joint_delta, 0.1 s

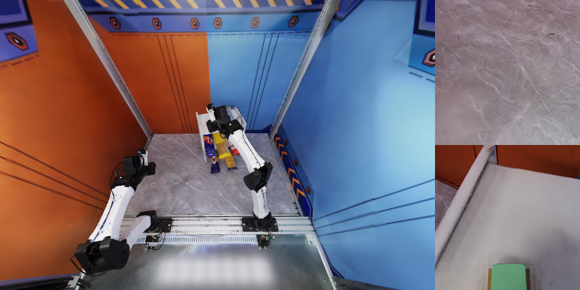R joints 31 118 136 -50 -1 0, 486 -23 371, 74 43 -52, 50 -87 0, 18. L joints 8 53 48 -37 1 0, 285 344 210, 72 10 -69, 14 -99 0, 44. Camera -127 -67 890, 65 0 -76, -1 -100 -1

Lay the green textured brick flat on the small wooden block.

R500500500500500500516 L500500500500500500501
